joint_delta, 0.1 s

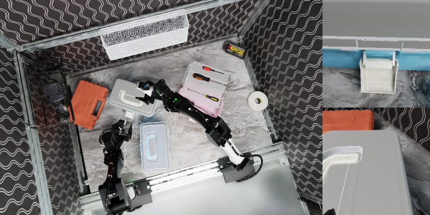R joints 34 139 113 -1 -22 -8, 517 126 136, 46 77 -43, 84 -53 -5, 75. L joints 5 92 30 22 30 22, 371 254 61, 71 -43 -56, -52 -85 0, 66. Camera 212 85 1246, 17 -4 -98, -26 -97 0

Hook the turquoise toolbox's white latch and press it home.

R504516545424501497515 L486540517526493493501
